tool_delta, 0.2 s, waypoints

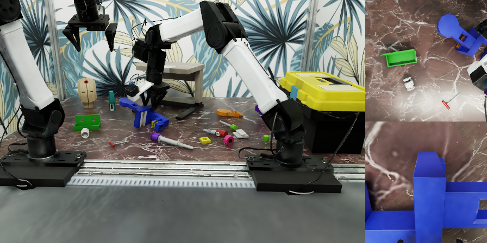R -114 280 1002, -18 97 14, -77 -23 59, 40. L -262 75 904, 1 93 37, 100 0 -4, 95. Camera 354, 0 32 95, 100 0 0

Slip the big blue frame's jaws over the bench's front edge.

R500498510501499501499 L500500500500500500500
